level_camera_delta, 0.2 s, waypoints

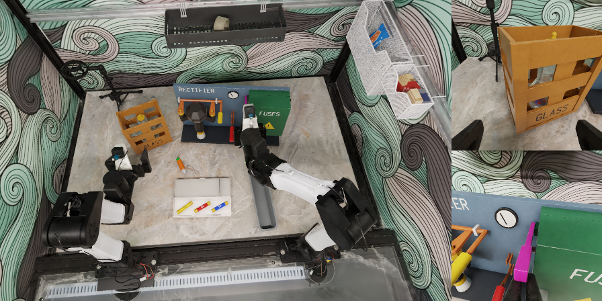R 61 777 518, -9 23 97, 99 -2 10, 4. L -348 881 447, -4 18 98, 100 -3 5, 95. Camera 992, -1 89 46, 100 1 0

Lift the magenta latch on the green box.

R497472506489498501499 L500500500
